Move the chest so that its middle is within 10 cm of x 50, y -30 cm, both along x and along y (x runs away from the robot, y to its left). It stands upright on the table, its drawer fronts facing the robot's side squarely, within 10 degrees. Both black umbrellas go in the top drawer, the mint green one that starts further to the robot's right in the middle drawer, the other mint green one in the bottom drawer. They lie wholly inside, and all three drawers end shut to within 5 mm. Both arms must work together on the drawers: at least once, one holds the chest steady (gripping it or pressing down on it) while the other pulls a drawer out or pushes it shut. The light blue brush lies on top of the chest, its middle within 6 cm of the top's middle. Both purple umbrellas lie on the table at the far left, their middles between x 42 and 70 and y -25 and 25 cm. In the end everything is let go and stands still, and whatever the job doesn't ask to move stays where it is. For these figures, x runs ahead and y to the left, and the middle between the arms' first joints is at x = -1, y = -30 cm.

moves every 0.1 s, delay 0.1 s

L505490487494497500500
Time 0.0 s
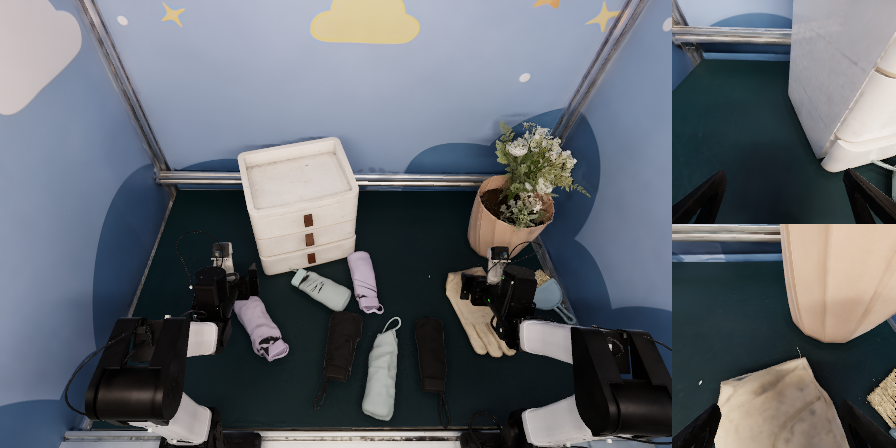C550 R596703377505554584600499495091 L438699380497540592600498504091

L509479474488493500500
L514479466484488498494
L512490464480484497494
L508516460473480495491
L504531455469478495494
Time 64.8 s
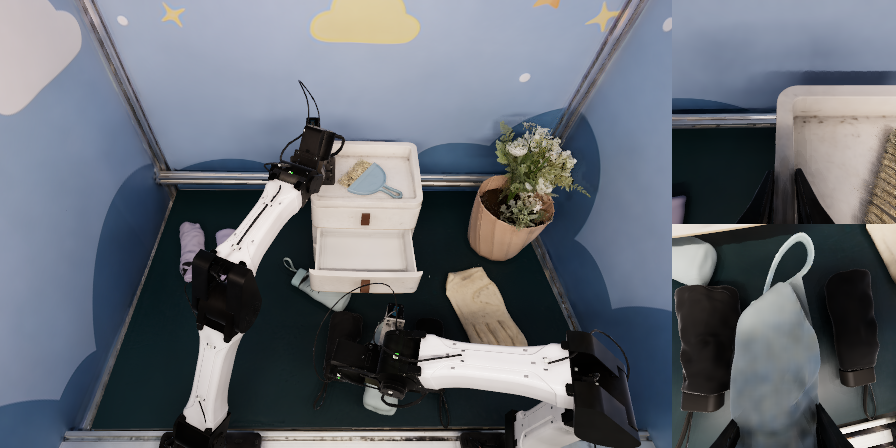C550 R528694319510589544598498480045 L488655427500555584600500500015

L496503502
L496503503
L496504503
L496503502
R498493507502494500490 L498502501500499500532
R497486511502488499490 L500500500500500500532
R495479516503482500490 L501496502502500499524
R493475519503479500490 L505483508507501498500
R493474521503478500490 L505474512513502498500
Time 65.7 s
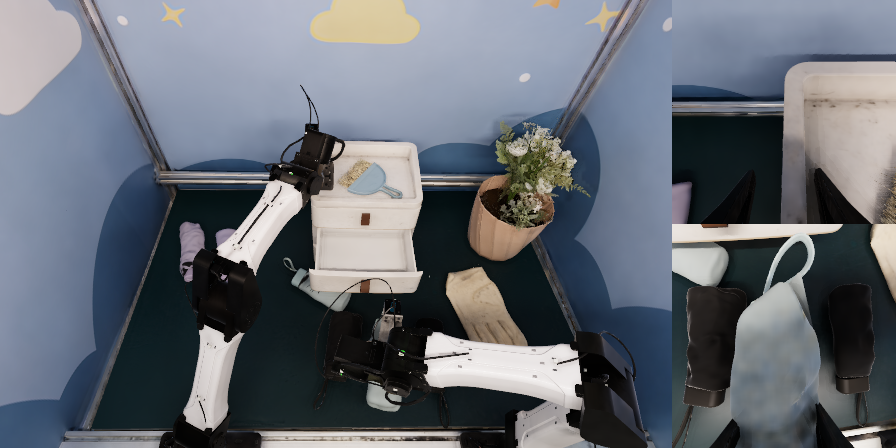C550 R528691321507589545600497491045 L487659425497560580600502502045

R491475520503477499490 L505465515519502498500
R490477520503476499490 L505454512522502498500
R489478519502475500490 L505443508524502499500
R488479520502475501490 L505431504526502498500
R486479520501474502490 L505420500528502498500
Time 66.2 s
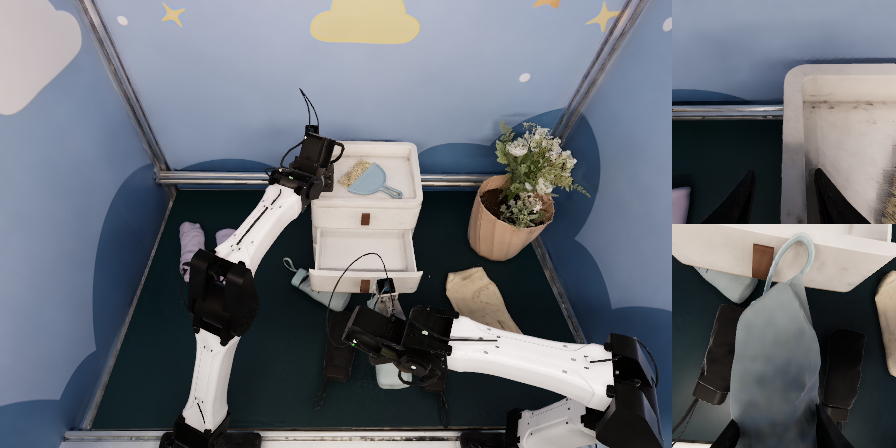C550 R528683329498587549599494515045 L487659425497556583600503502045

R485484514500480503490 L505421500526502497500
R484489507500486504490 L504422503525501496500
R485494502499491505490 L502422507525500494500
R486496501499494505490 L500422508525500493500
R487496501499495506490 L500422508525500493500
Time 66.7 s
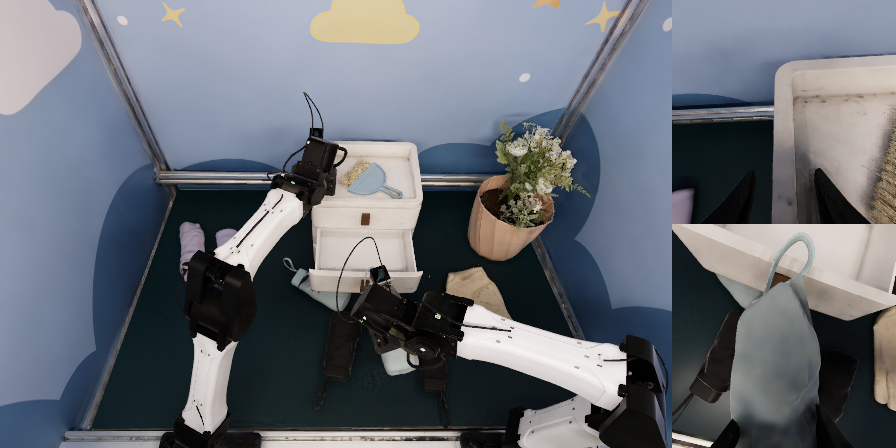C550 R528679333493587549595491531045 L488659423497555584600506499045

R487496502499496506490 L500422508525500493500
R489496502500497506490 L500423508525499492500
R492496501500499505490 L500428509524499492500
R494492509501494502490 L497435504522499492500
R496489516501488500490 L494449498519499493500
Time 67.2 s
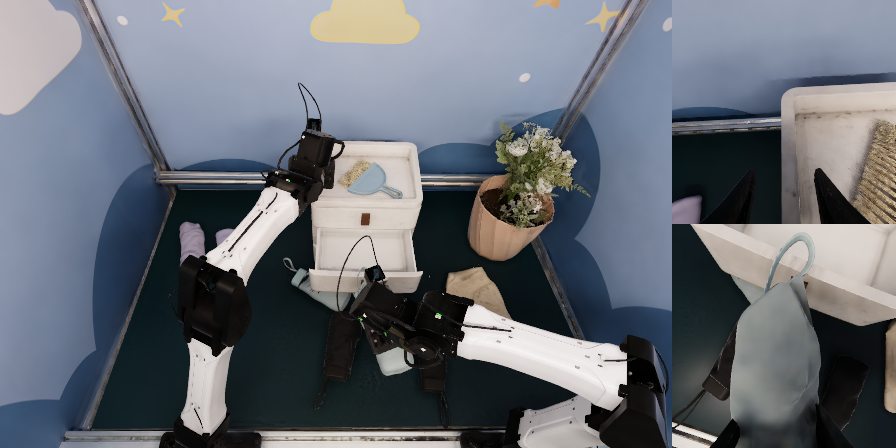C550 R524679333487587547593495535045 L487648422498547588600506499045

R496487523502483499490 L489466492514499494500
R495488524503480498490 L487477490511500495500
R493491523502477497490 L486480490510500495500
R491493523502476497490 L483481491510500495500
R490496526502475497490 L483480490509500495500
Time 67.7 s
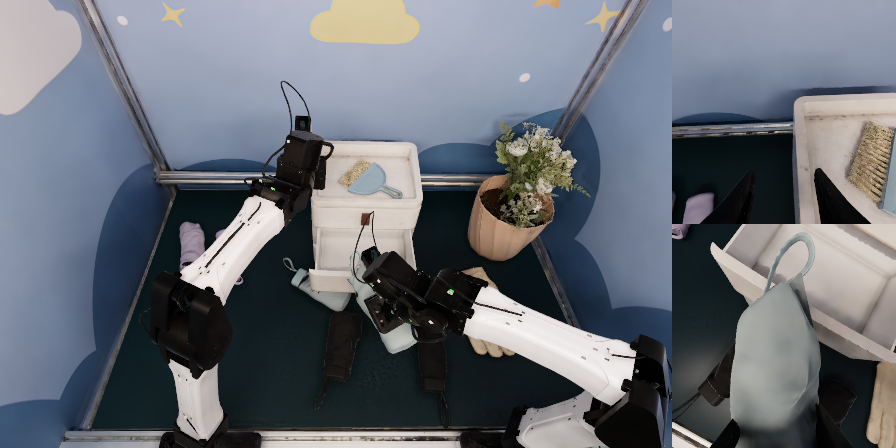C550 R524673342478586547586494551045 L482641414498542591600505500045

R489501527501475496490 L484480490509501494500
R488504527500475495490 L492486484507504493507
R487504526500474495490 L498495479505506493507
R488503526501474496490 L505502475502508492511
R489504525501474496490 L509505474501509492508
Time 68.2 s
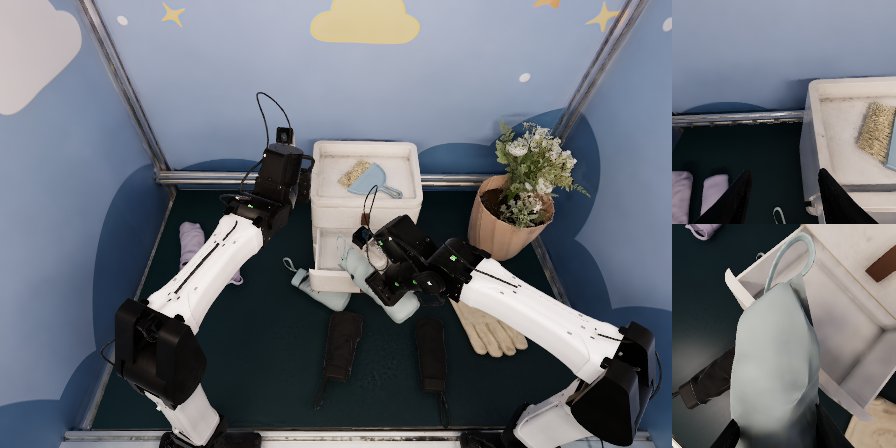C550 R523669354470585542569489572045 L475641402500543590600504498053

R490505525500474496490 L512508473500509491511
R489507524500474496490 L514511472498509491508
R491509523499475496490 L516514472497509491512
R492511520498475495490 L518516472496509492508
R492512520497475495490 L518519472495507493510
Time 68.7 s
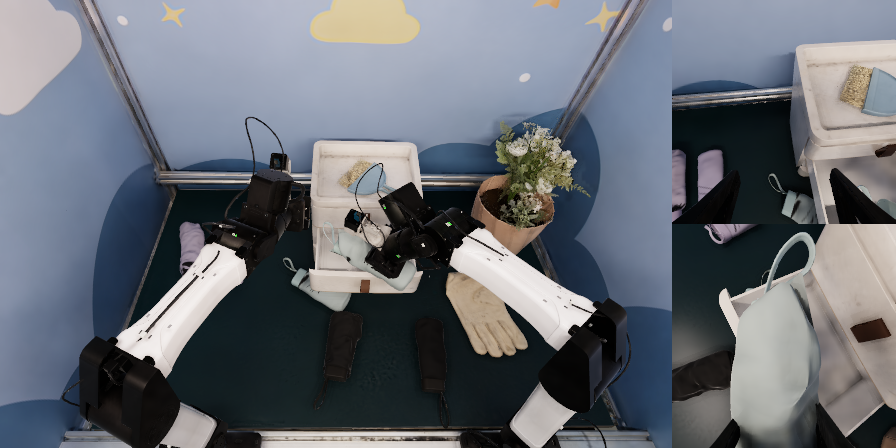C550 R520667368462584538547482587045 L476647387510550586599500489072

R492512520497474495490 L519520472494506494506
R493513519497474496490 L519521473494505495500
R495514517496474496490 L519522474494503496500
R495516516495474495490 L519524475493502498500
R494516516495474495490 L519525477493500499500
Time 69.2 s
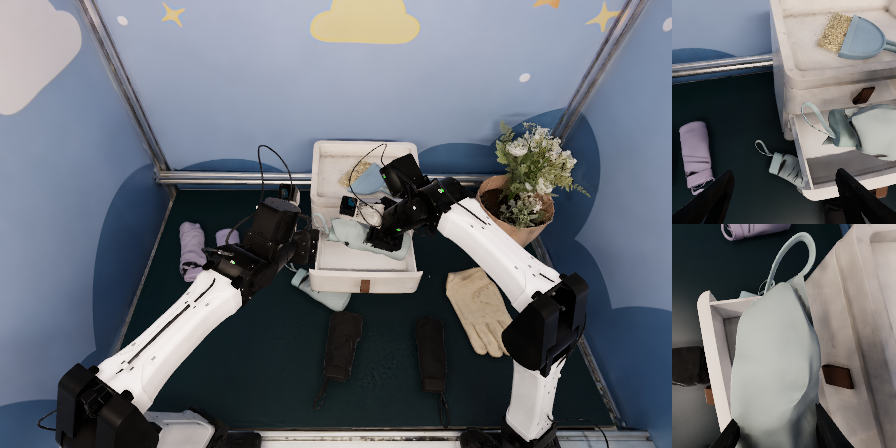C550 R519666381457585531521476595045 L481657372517560578598498481079

R495516505494481496490 L518527478493498500500
R498516493492487497490 L517528479493496501500
R500516484490492498490 L516528479494495501500
R498515486490495499490 L516528480494495501500
R496516489491496500490 L515529480494494501500
